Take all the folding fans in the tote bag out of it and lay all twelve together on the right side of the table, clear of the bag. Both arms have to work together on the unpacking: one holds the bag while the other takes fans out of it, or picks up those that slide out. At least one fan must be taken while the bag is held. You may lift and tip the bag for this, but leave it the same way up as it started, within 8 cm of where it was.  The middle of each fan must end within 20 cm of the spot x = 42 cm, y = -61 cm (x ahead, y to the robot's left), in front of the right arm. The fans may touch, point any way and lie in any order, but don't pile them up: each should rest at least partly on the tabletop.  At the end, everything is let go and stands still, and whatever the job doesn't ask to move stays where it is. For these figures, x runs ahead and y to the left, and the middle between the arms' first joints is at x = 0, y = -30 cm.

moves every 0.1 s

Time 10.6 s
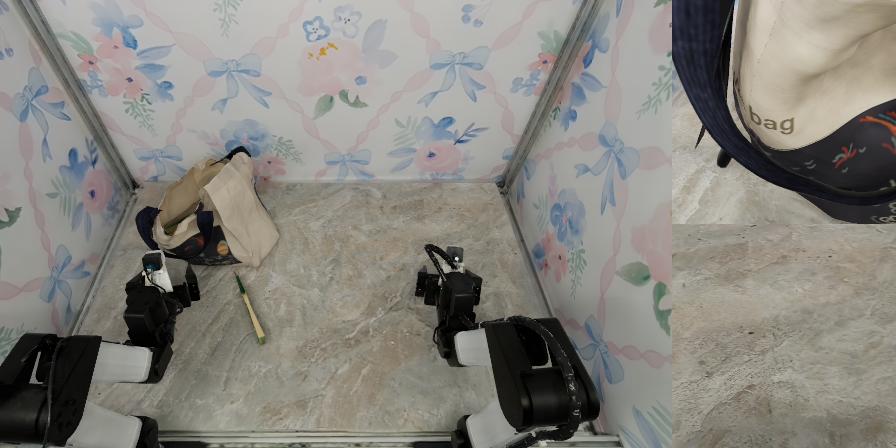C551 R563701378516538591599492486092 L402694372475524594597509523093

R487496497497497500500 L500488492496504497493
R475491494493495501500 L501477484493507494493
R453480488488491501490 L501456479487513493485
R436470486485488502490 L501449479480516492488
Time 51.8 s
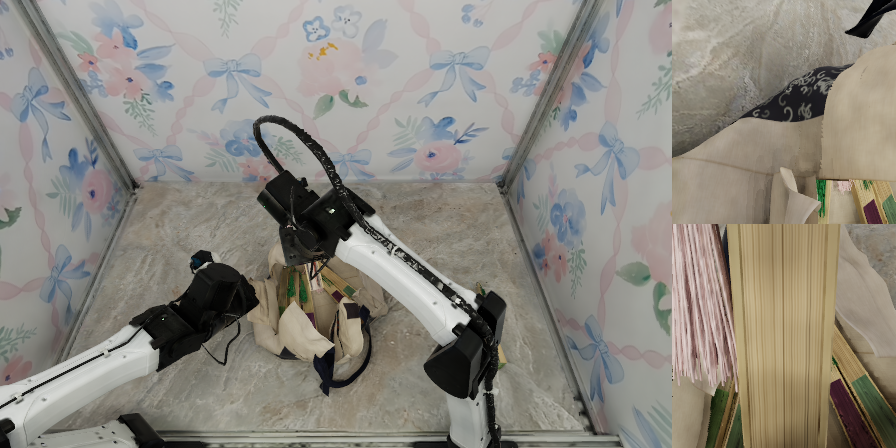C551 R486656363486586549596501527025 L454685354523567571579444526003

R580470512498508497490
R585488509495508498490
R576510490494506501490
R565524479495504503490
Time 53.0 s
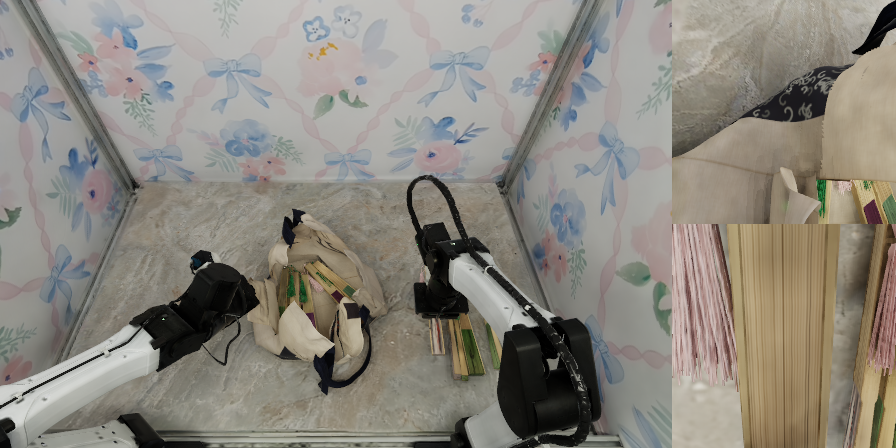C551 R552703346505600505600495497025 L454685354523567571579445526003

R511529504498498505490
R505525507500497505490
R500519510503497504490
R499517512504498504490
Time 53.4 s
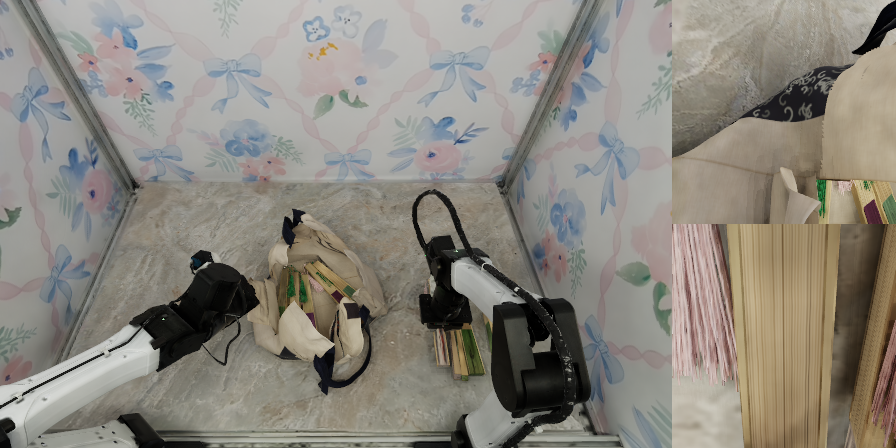C551 R556714345504600498600496498025 L454685354523567571579445526003

R498509512505498504490
R497502511505499504490
R496495510506499503514
R496493510506499503513
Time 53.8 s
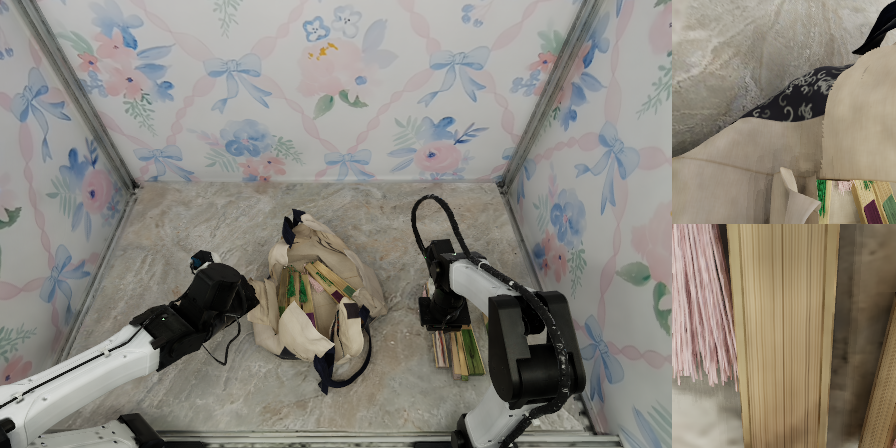C551 R556717345503600498600497499031 L454685354523567571579445526003

R496492509506499503511
R496490507505499503500
R495476505507499503500
R494462504510499503500
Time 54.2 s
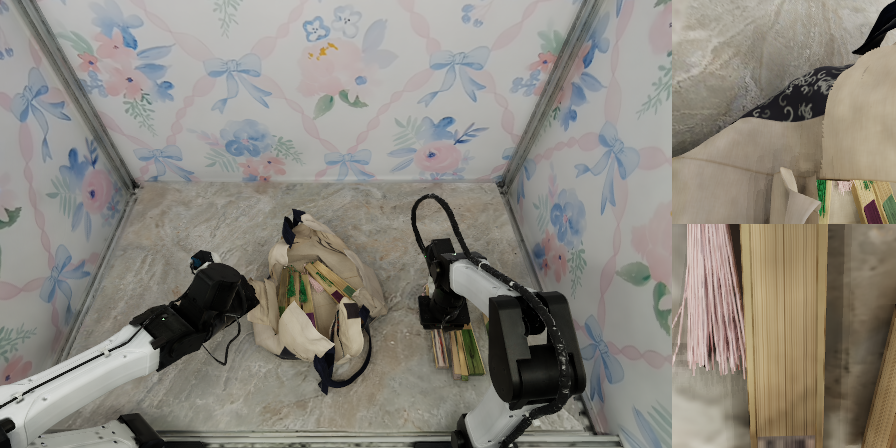C551 R556716346503600500600497499036 L454685354523567571579445526003

R485436509515498503500
R477417514519497503500
R459404527522493504500
R448402531522492504500
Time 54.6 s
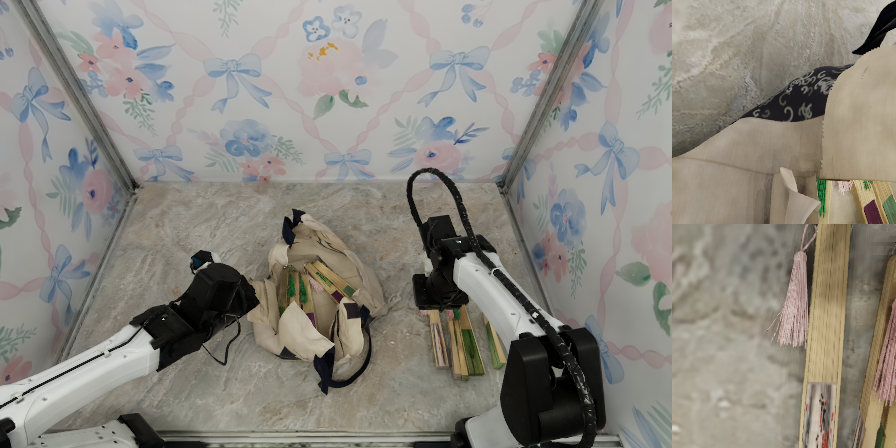C551 R547693353499598520600500506036 L454685354523567571579445526003

R442403533520491504500
R443406533519492503500
R444415530518493502500
R444422524517493501500
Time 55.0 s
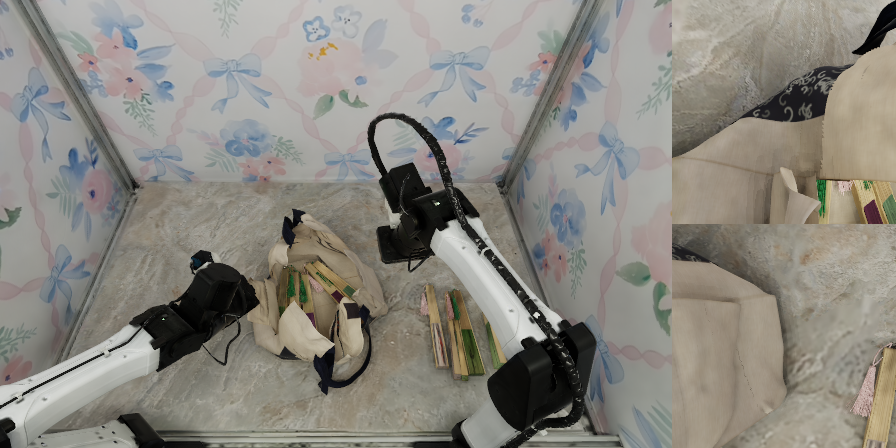C551 R525664366490591540598502520036 L454685354523567571579445526003

R440441506513494501512
R436455493511494501512
R432481473506494500523
R430496463503495500517
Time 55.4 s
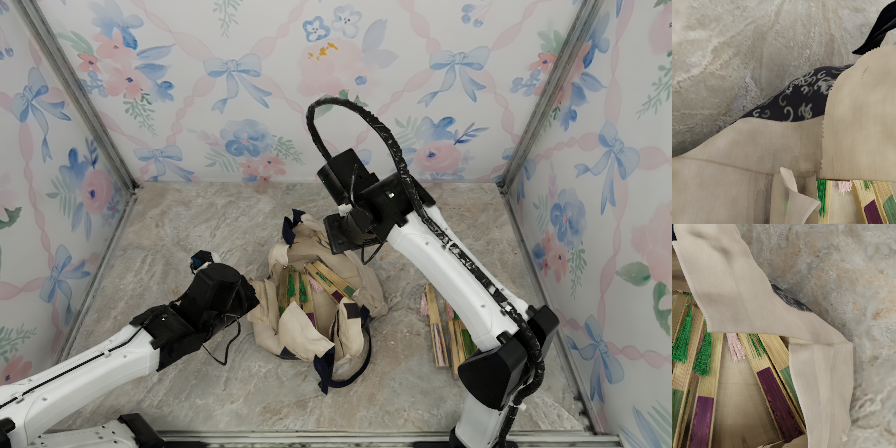C551 R501654363485587546594499533060 L454685354523567571579445526002

R446521470498496499512
R462538484494497498500
R485555502490495497500
R495566512487492496500
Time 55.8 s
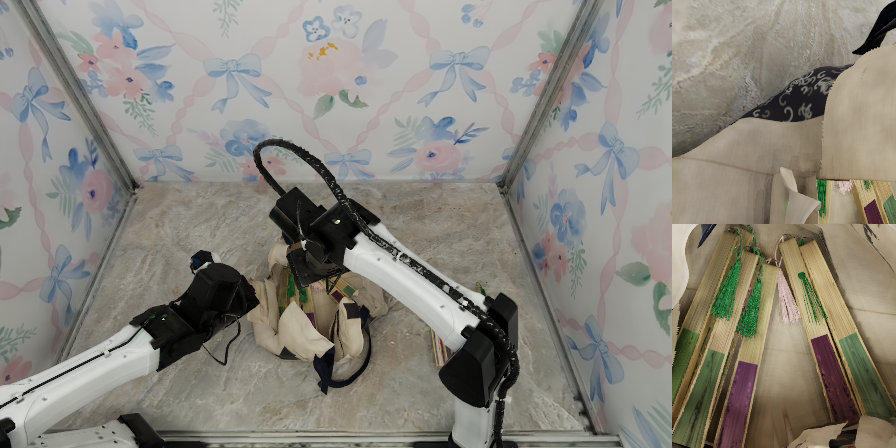C551 R490670355489593535591495540068 L454685354523567571579445526002

R503566516486486497500
R508560518488481498500
R514548521492478498500
R517538523496476497500
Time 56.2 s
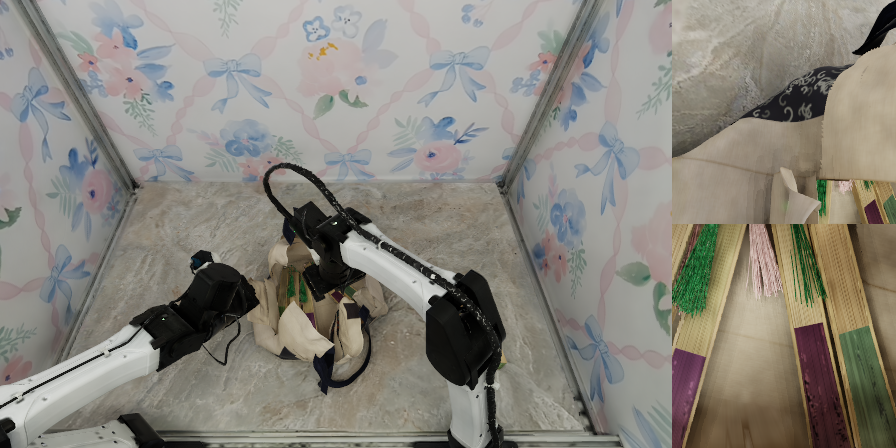C551 R497693360495598517585495552068 L454685354523567571579445526002

R516527523499477497500
R514521521501480497500
R506509515502485499500
R500501510502490501500
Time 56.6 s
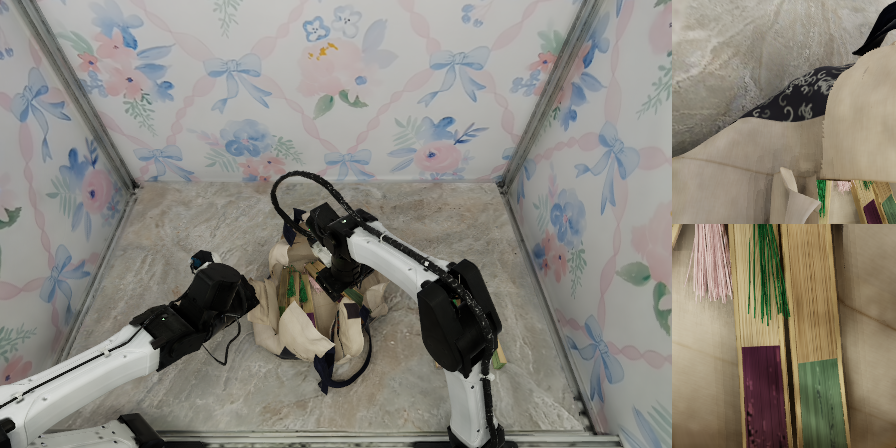C551 R503701364497599513575493566068 L454685354523567571579444526002

R497496506502494502500
R497495505502497503500
R498494505502498503500
R498494505502499502500
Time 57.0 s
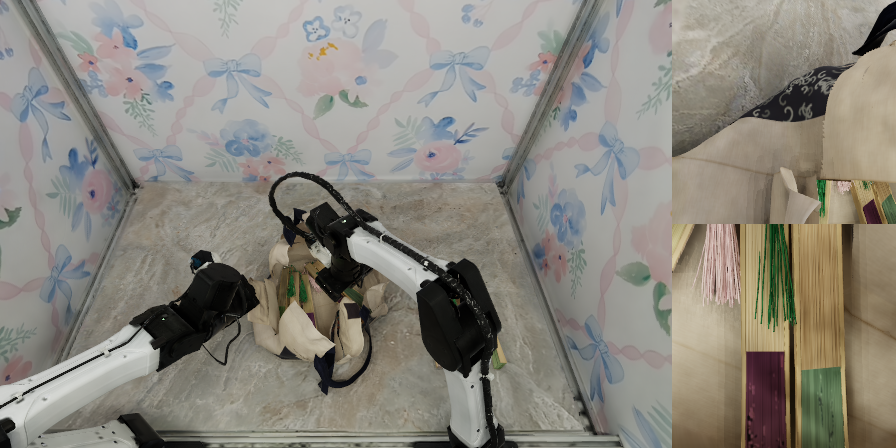C551 R502701364496599513572493569068 L454685354523567571579444526002

R499495505
R500495504
R500495504
R500495503
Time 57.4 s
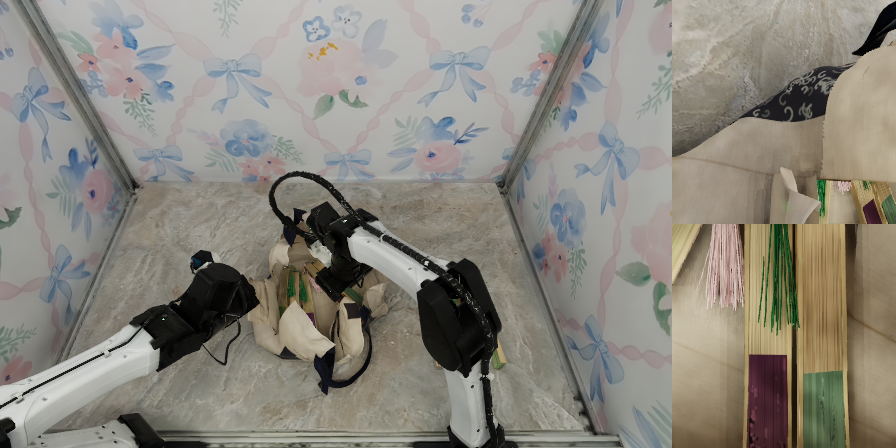C551 R502701364495599513572494569068 L454685354524567571579444526002

R500495503
R500495503
R500496503
R500497501
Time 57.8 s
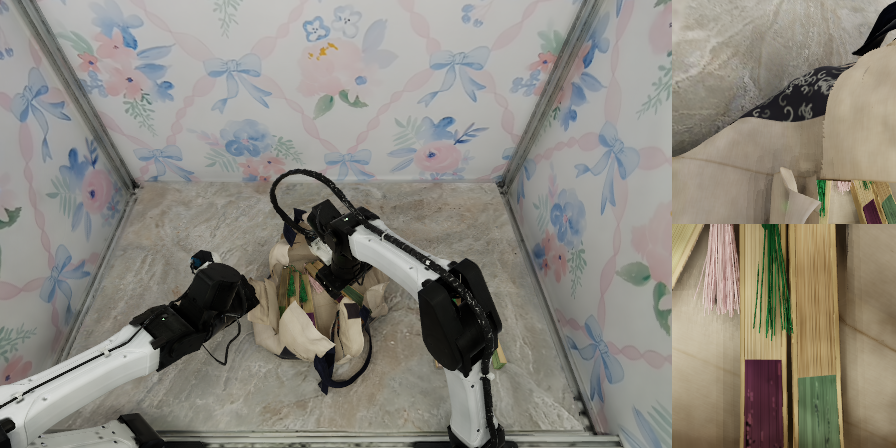C551 R502700365494599514572494569068 L454685354524567571579444526002

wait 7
R501507503
R501515507
R501521510499499499500
R501527511
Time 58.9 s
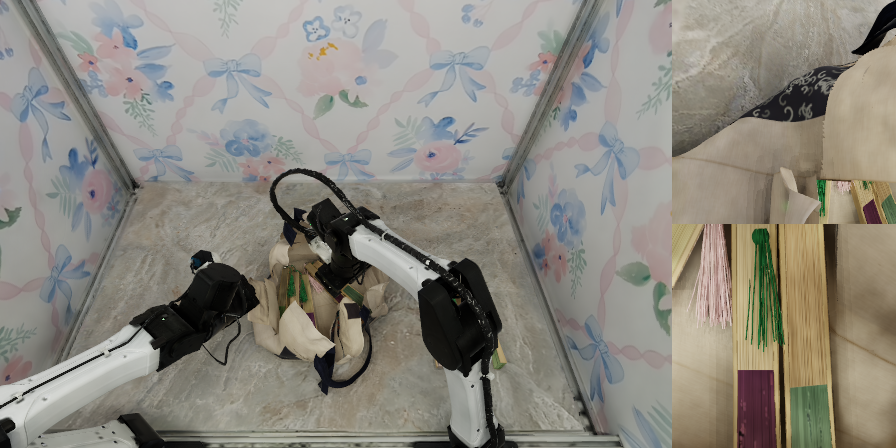C551 R501700367494598517572493569068 L454685354524567571579444526002

R502527508497499498500
R502524505497499499500
R502529505497499499500
R502537505497499499500
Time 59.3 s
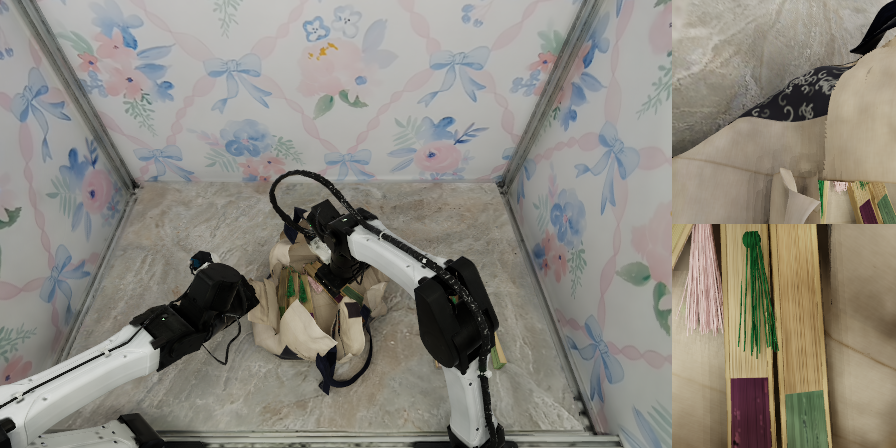C551 R501702368494598517572492569068 L454685354523567571578444527002

R502544505497499499500
R504550504496500498500
R507542500495500498500 L498501499
R508530499495501498500 L497503498
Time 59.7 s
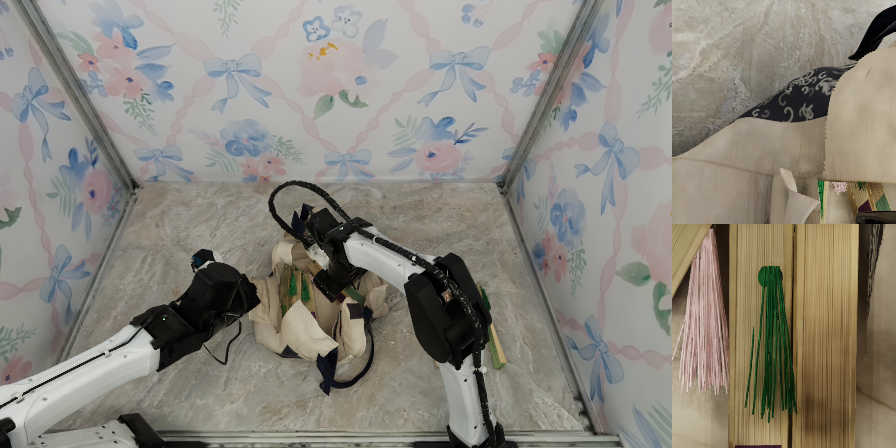C551 R500710370493598517571493570068 L455684354525565571579443524002

R509521499496501498500 L497504498
R509519499496501497500 L497504497
R509519499496501497500 L497504498
R509519499496501498500 L497504498
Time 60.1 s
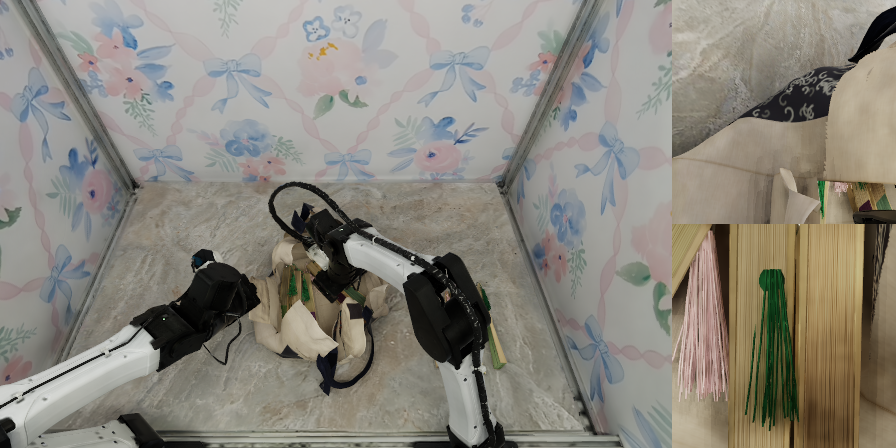C551 R499711370493598517571493570068 L455684354525566571579444524002

R509518499496501497500 L497503498
R509511498497501497500 L498503498
R508504499498501498500 L498502498
R508500500 L499502499
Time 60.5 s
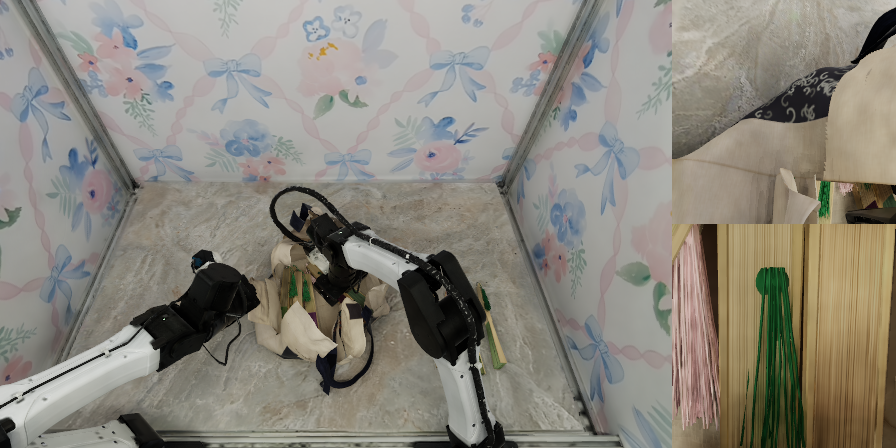C551 R500715369494599514571495570068 L455685354524566571579444525002

R507500500
R507500500
R507500499 L499501499
R507500499
R507502499 L499501499
R507503500
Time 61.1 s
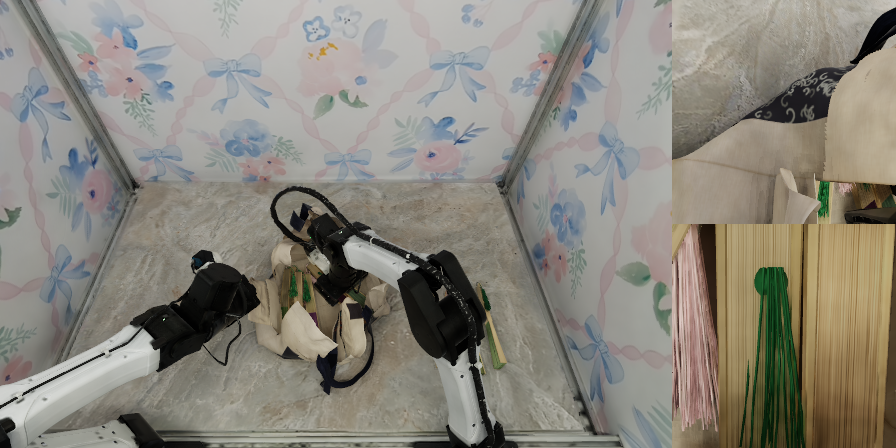C551 R500715369493599514571495570068 L455685354524566571579444525002

R506502500500501498460
R506501500500501498460
R503501499500500498460
R503501498500500498460
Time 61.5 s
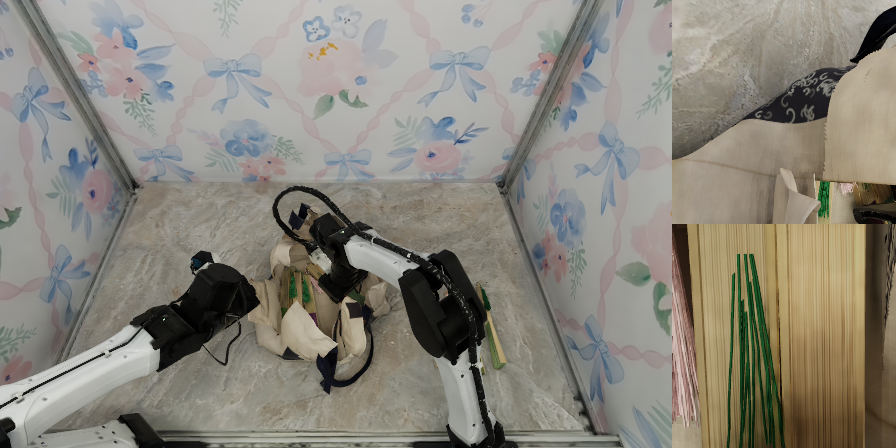C551 R501716370494599514571495570051 L455685353524567571579444527002

R503501498500500498460
R503501498
R503501498
R503501498
R503501498
R503500498
R502500498
R502500499
R502500499
R502488500500501499490
R503476501
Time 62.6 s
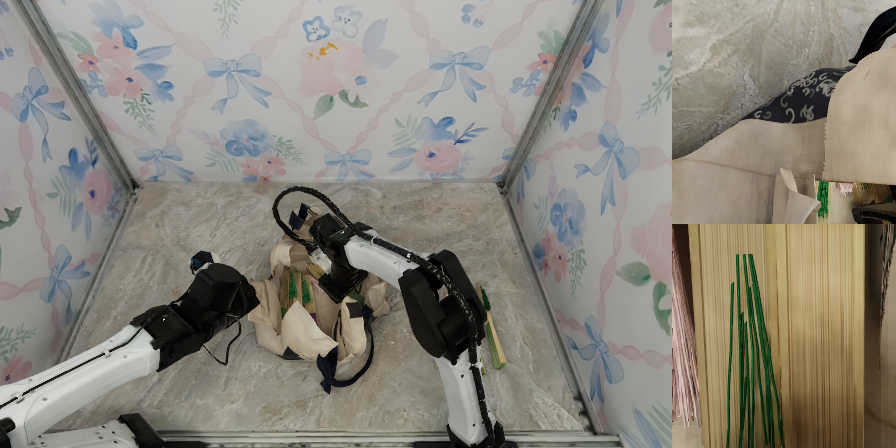C551 R501716370494599514571494570051 L455685353524567571578444527002

R491466492501511503490
R479458484504521506490
R463449476509531512490
R449439469513536517490
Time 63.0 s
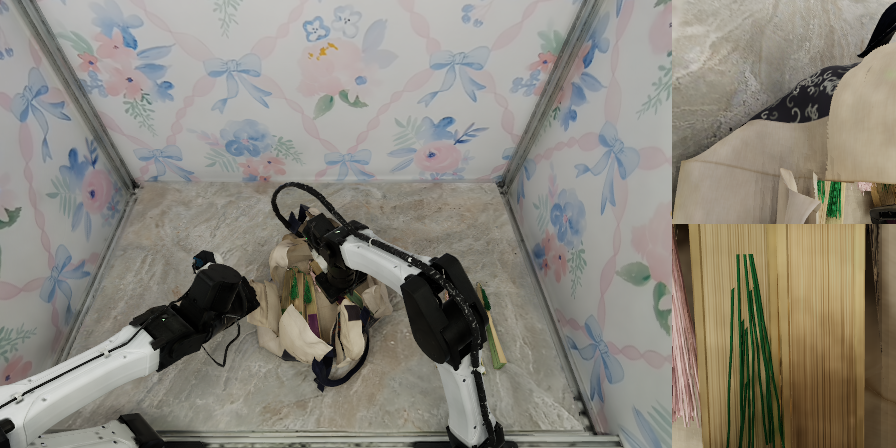C551 R499709366498598517583492555051 L454686353524568569581447524002

R449421472519533520490 L499498502501497498499
R455409478522528520490 L501496504502497496499
R469392486520520518490 L503493506503497495499
R479377491518512517490 L504491507504498495499
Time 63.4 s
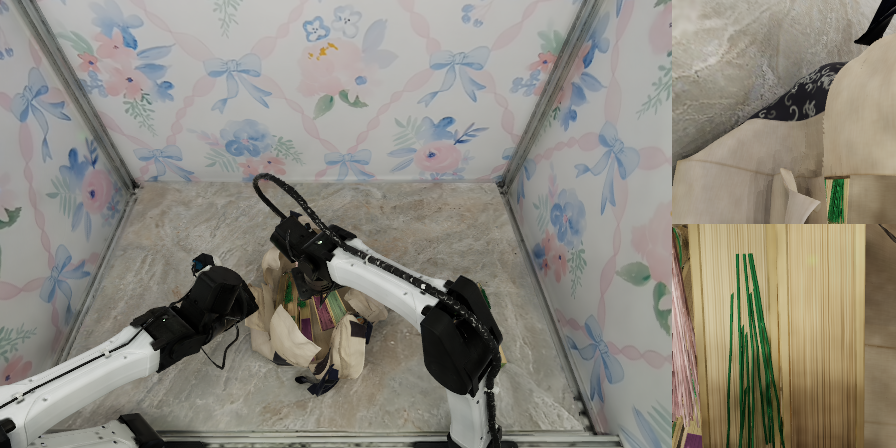C551 R488687362495592538594492532051 L453687352521570569582449527002

R495374495514507514490 L505490506504498495499
R508377495512503512490 L506491505503500495499
R541407505506504508490 L506493504502501496499
R569440515499507504490 L506493504502501497499
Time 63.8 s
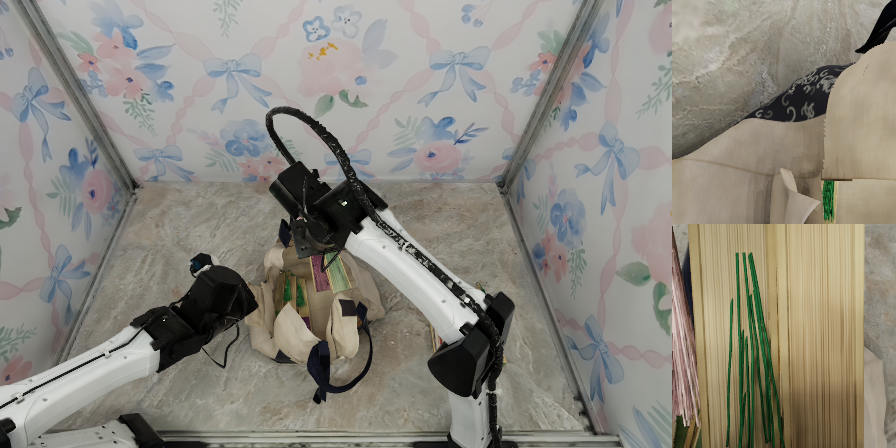C551 R494653367491585551597497523051 L453687353521569570581448528002

R590489527493508499490 L506493503502501497499
R588512530491505501490 L506494503502501497499
R576534531492500503490 L505495502502501498499
R565541538495497506490 L504496502
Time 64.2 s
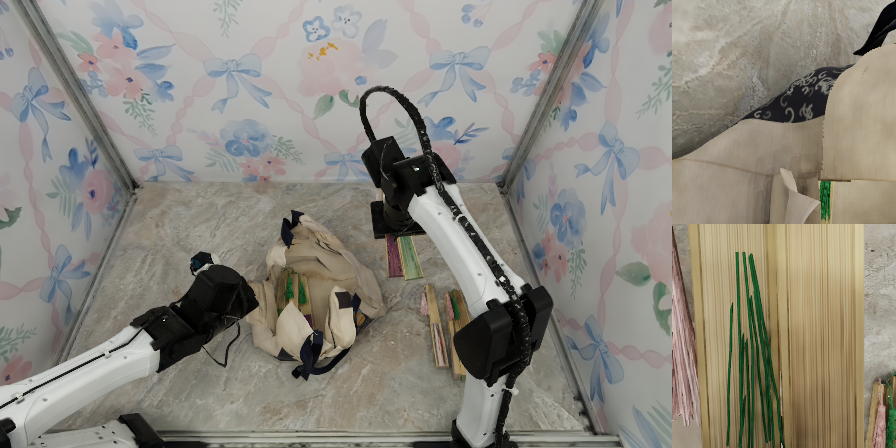C551 R533665377509593535599489505051 L454686353522567571580446526002

R560544548500496507490 L503498501
R558544557502495507490 L502499500
R556549563502495506490
R555554565500495505490
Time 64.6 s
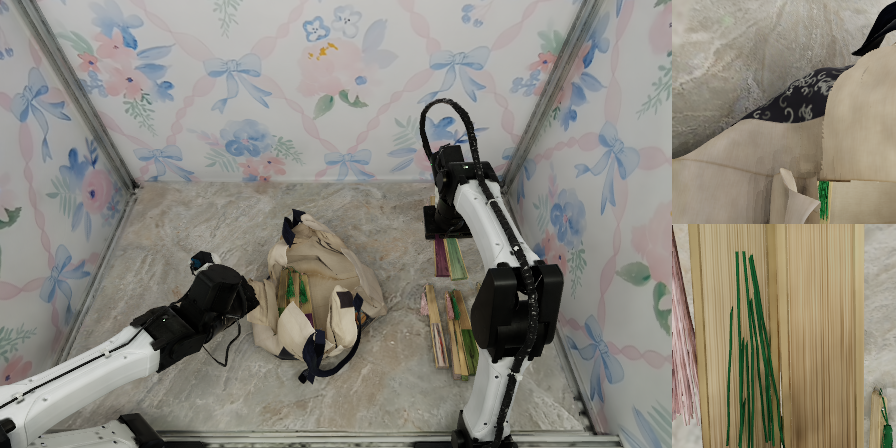C551 R563685388513597523599488498051 L454685354523566571579445526002

R552552563500495506490
R551544564502495506490
R540533558504495506490
R530528549503495506490
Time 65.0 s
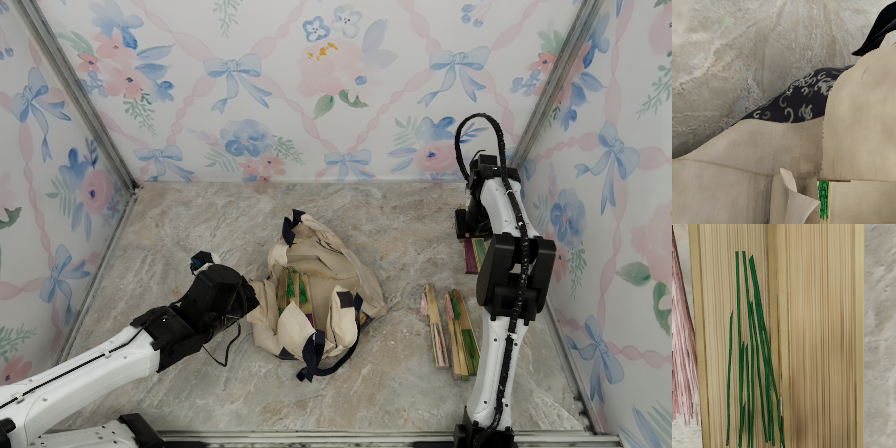C551 R588706402513598514599487494051 L454685354523566571579445526002

R509522534502494506490
R495519524502494506490
R484517516502494507490
R481515518503494506490
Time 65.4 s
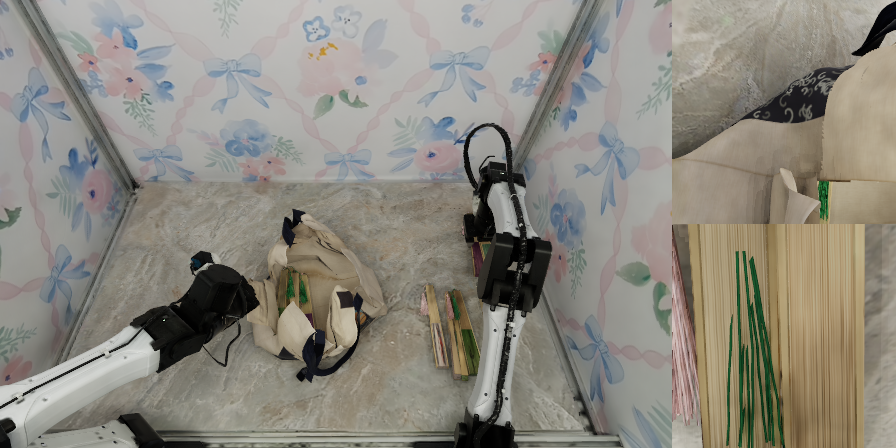C551 R594716405513599508599488495051 L454685354523566571579445526002

R481508520505495506490
R480501520507495506490
R480493520508496506514
R480490520509496506513
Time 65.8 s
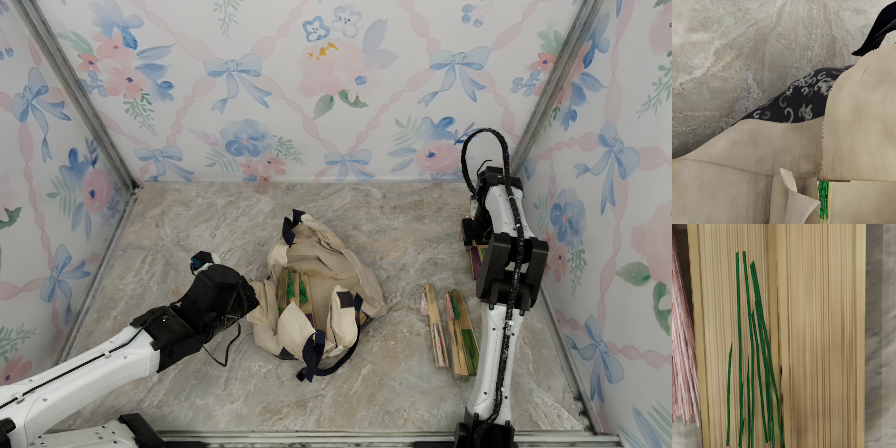C551 R595719405512599506599488496057 L454685354523566571579445526003

R479489520509496506512
R478489519508496506500
R481476516510496505500
R480462513512496504500
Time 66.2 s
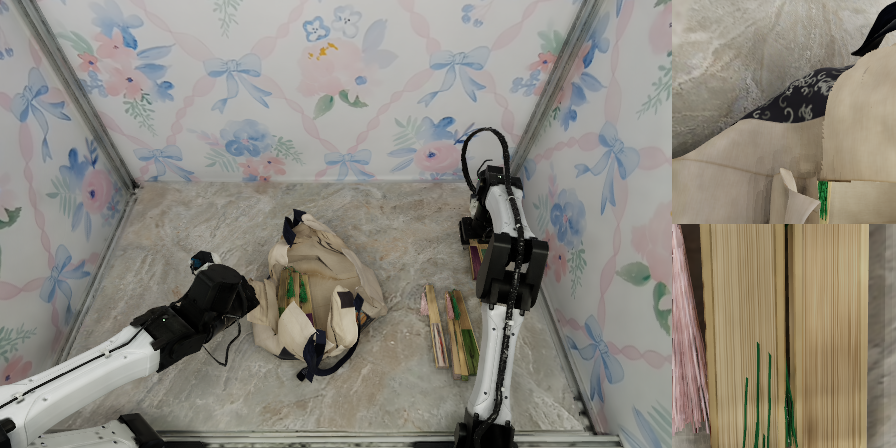C551 R594719406511599508599489496063 L454685354523566571579445526003

R468440507516495505500
R457417501520494505500
R427399489524491506500
R403393479526489508500
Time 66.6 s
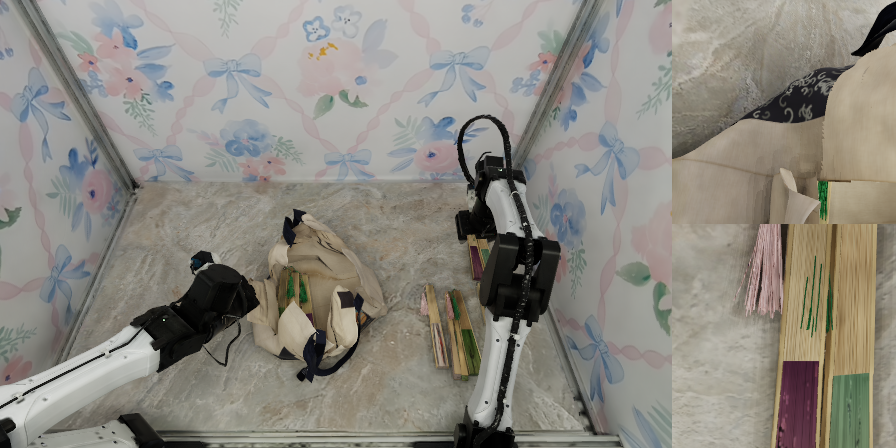C551 R584701399510598518599490501063 L454685354523566571579445526003

R383396467524487510500
R376399463523487511500
R377404458521489512500
R380409450517490512500
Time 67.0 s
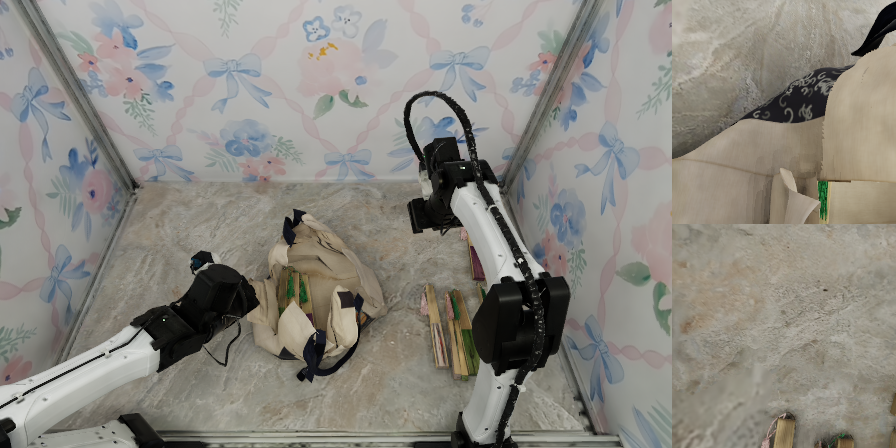C551 R545670386500592540598493517063 L454685354523566571579445526003

R383424442513491511489
R386434439511492510489
R389461434508493509460
R393482433505495507460
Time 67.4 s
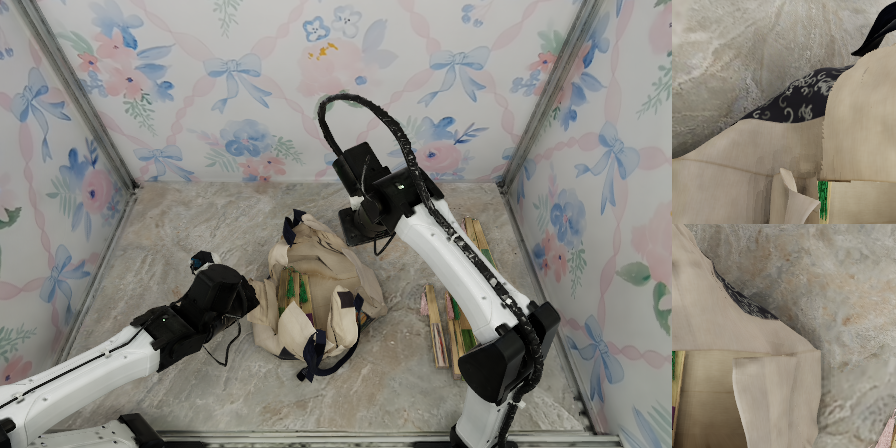C551 R506654367488587547594495533026 L454685354523566571579445526003

R421522453496500504464
R445552476489505501483
R472582497482511499500
R481597502480512498500
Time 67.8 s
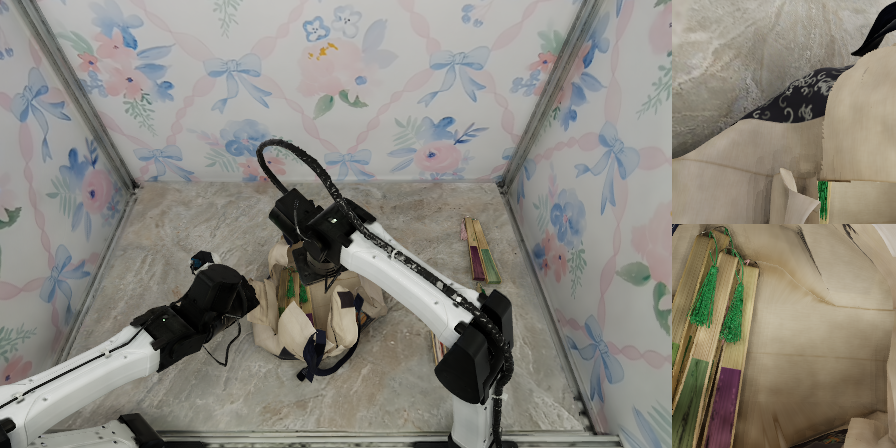C551 R491673357496594535594492532000 L454685354523566571579445526003

R477589498480511511500
R469575497482511525500
R449550503487509542500
R430530511492507553500
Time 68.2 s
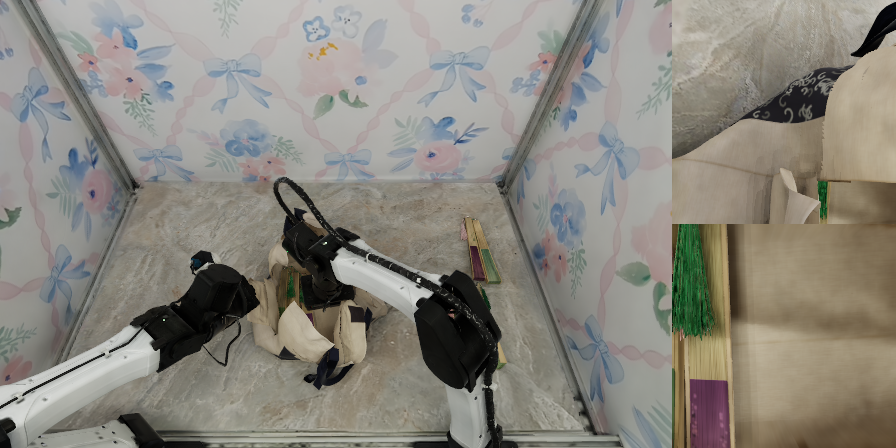C551 R490702356489598516598508519000 L454685354523566571579445526003

R421507516498504554500
R422494513500501550500
R437482510502499538500
R453479507502498527500
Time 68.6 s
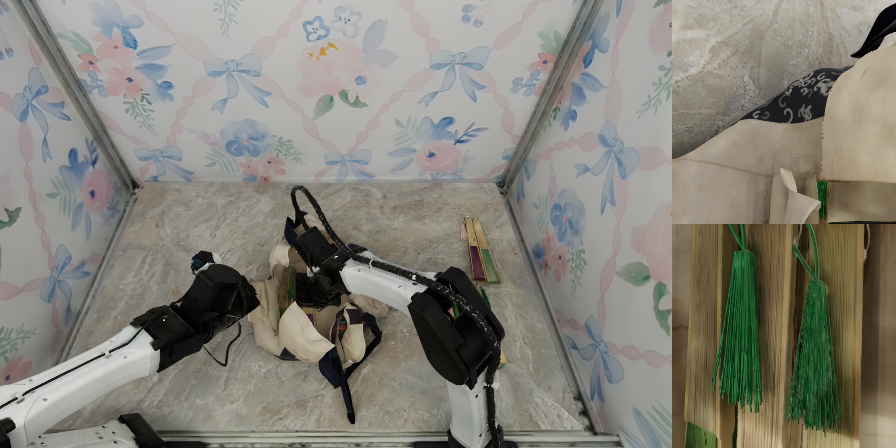C551 R477707360456588517590542513000 L455685353523566571579445526003

R467481503502497518500
R474485499501497512500
R479488497500497510500
R482489496500497508500
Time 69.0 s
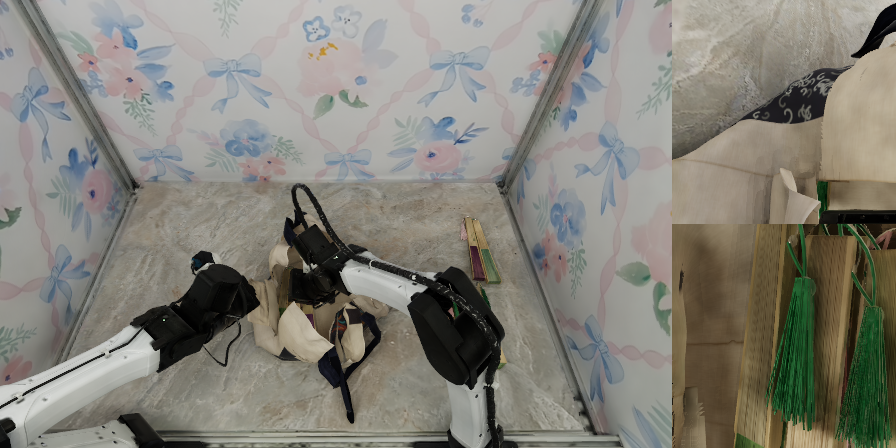C551 R473704361449584518586549513000 L454685353523567571579445526003

R486491498500497507500
R489493498500498505500
R492495498500498503500
R495496499
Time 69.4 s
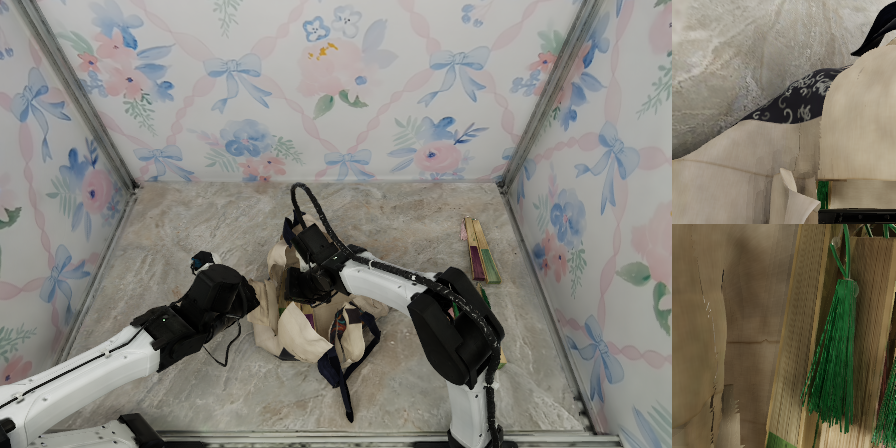C551 R470703360445582517583553514000 L454685353523567571580445526003

R498498500
R499498501
R500498502
R500498502
hold
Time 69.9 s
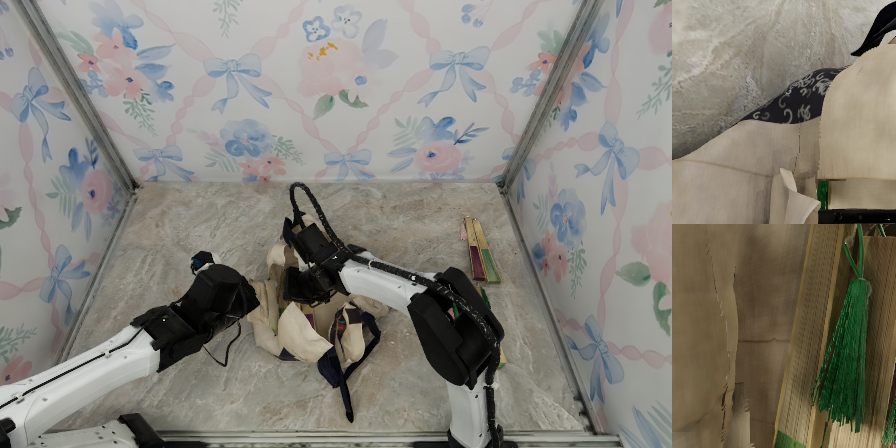C551 R470702360444581517583554515000 L454685353523567571580445526003

hold
R501501500
R501502500
R502502499
R502502499
R502502499
R502502499
R501502500
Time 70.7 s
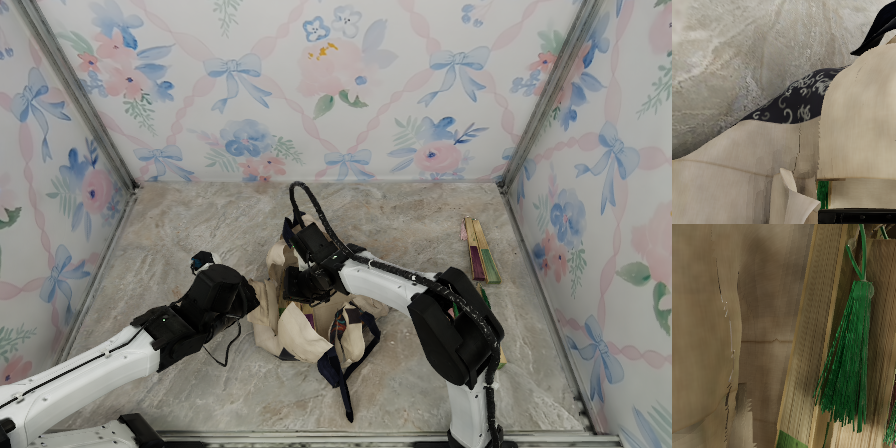C551 R470702360444581517583554515000 L454685353523567571580445526003

R501502500
hold
R491503505501501501500
R481504509502502503500
R475507512502502505500
R472507514503503507500
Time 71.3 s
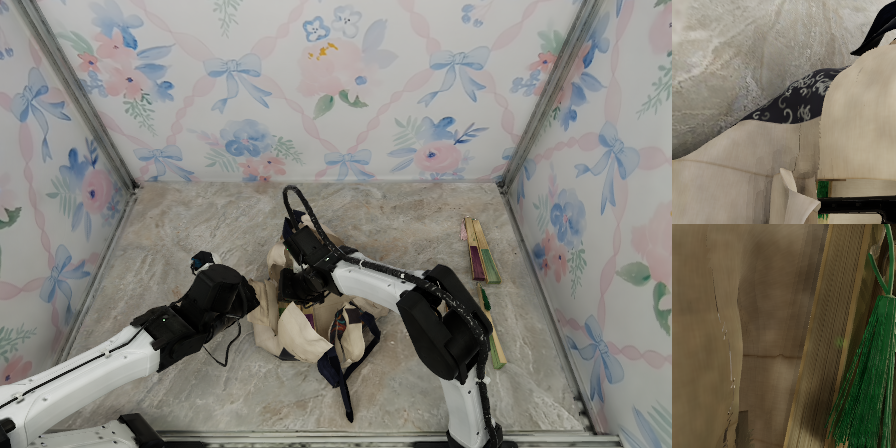C551 R466706361444581516583554515000 L454685353523567571580445526003

R479511513503503506500
R485515511503503505500
R489518508502503504500
R492520506502502504500
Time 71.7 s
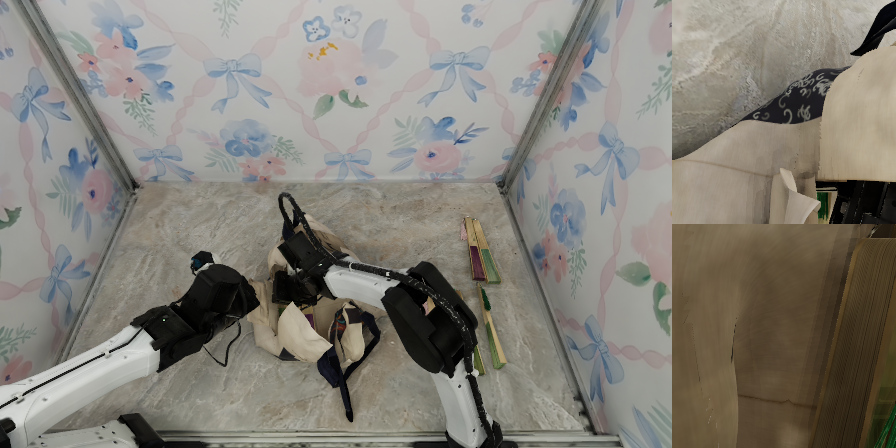C551 R462711364442579518581556515000 L454685353523567571580445526003

R495516502501502503500
R498513500
R500510498
R501509497
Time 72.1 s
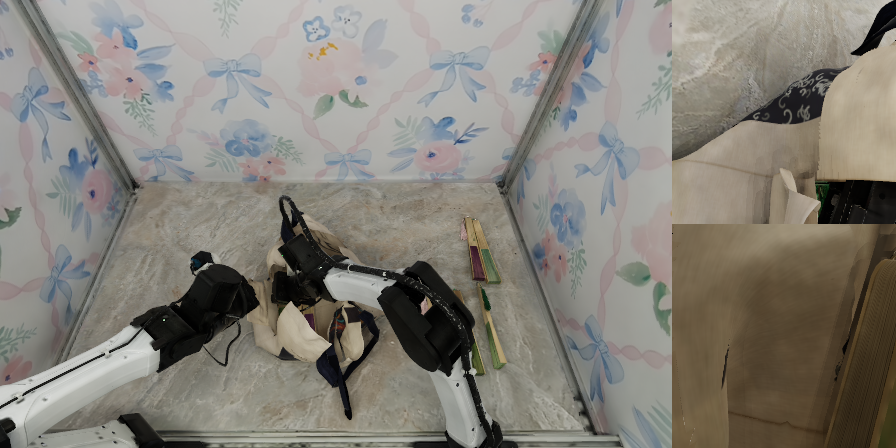C551 R461712365440578520580557516000 L454685353522567571580445526003

R501509497
R501509497
R507509493498501498500
R514509490497501497500
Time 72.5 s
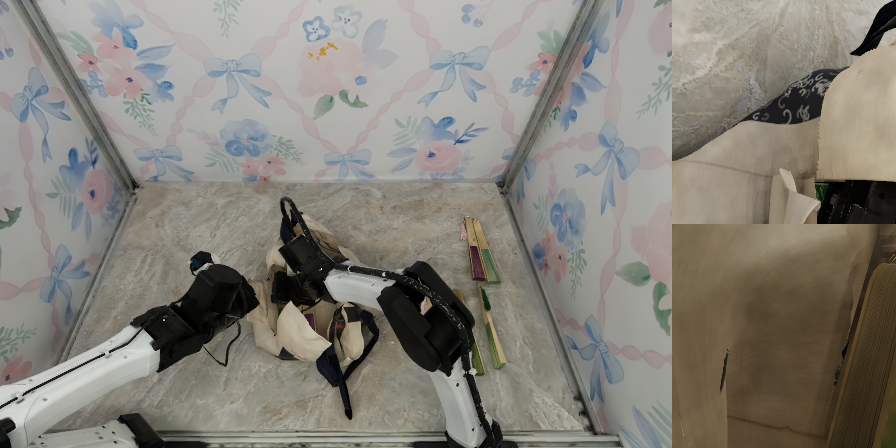C551 R461712366439576522579559516000 L454685354522567571579445527003

R521508486496500495500
R527508482495500493500
R532508480494500491500
R534507480494501490500
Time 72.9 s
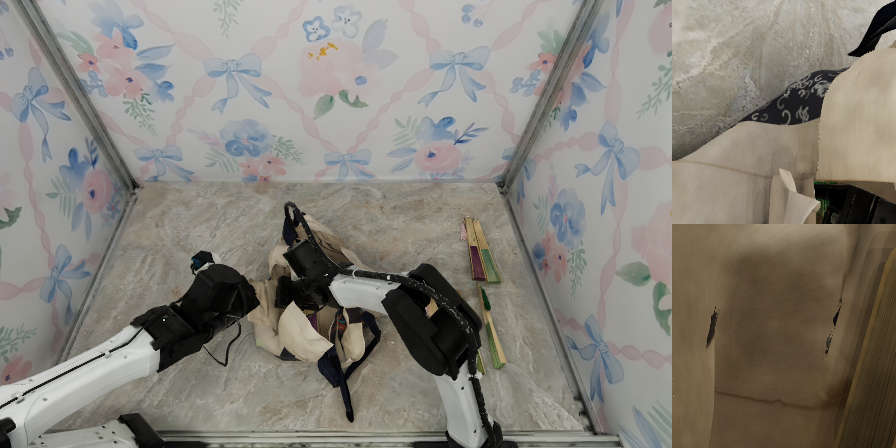C551 R463713362439576521579559516000 L455685354523566571579445526003

R535506481495500490500
R536506481495500489500
R538505484494499489500
R538504487493498489500
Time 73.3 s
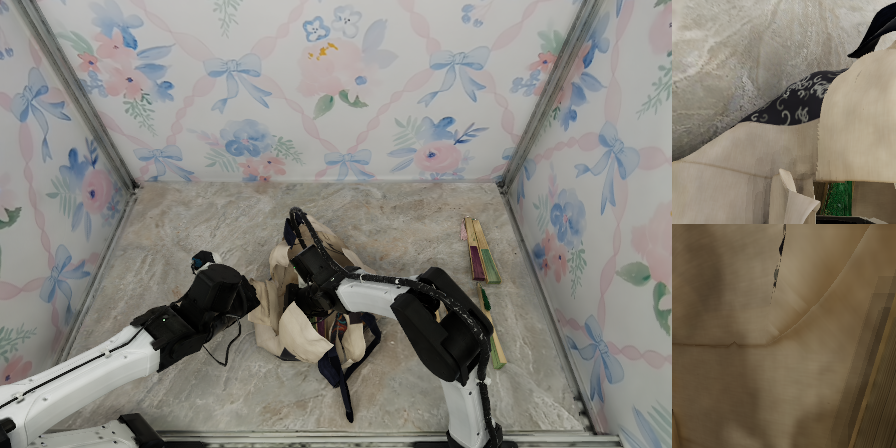C551 R469714358443580517582555515000 L455685354524566571579445525003

R538501492491496490500 L498501499
R537499493490493491500 L498501499
R529497494491494492500 L498501499
R521496494494495494500 L498501500
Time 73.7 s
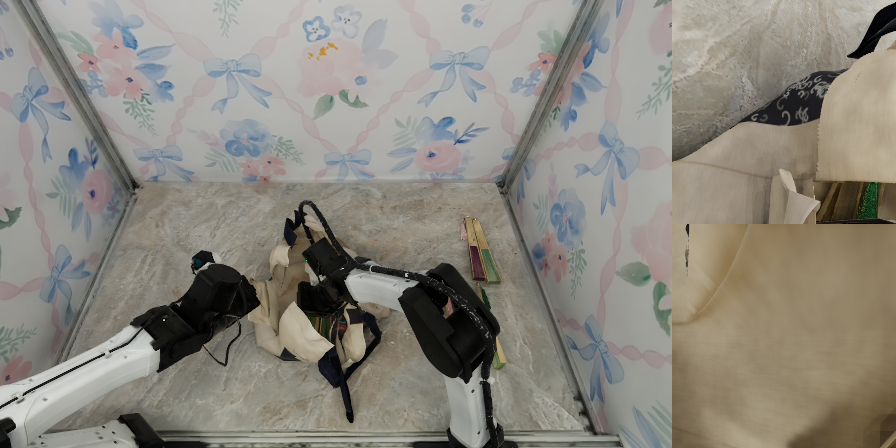C551 R477715357448585510585551514000 L455685354524566571579444525003

R512496493496497496500 L498501500
R509495494497497497500 L498501500
R507483496498498498500 L498501499
R506470496498499498500
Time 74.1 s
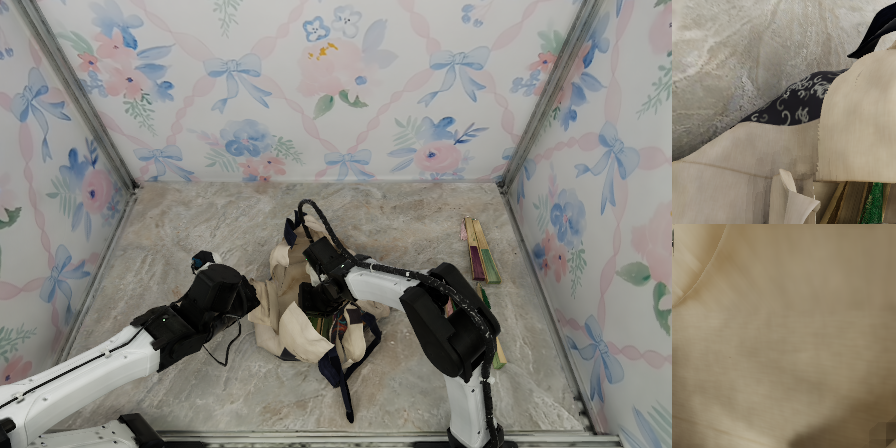C551 R478715356450586507586549514000 L455685354524566571579444525003

R503457498
R500445500501500500500 L498501500
R506448503504501491500 L498501500
R514457503505503480500 L498501500
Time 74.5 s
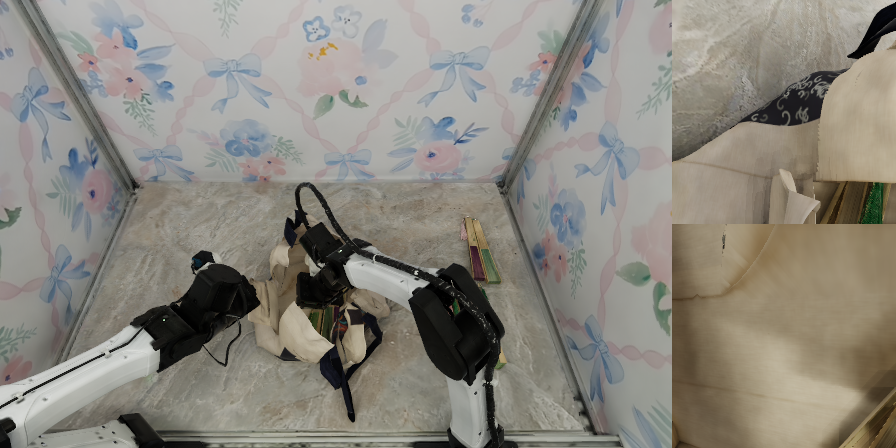C551 R478705357454589507589544513000 L455685354524566571579444525003

R523472501505505470523
R528484496504506464523
R531498495502507463540
R534503496501508464540
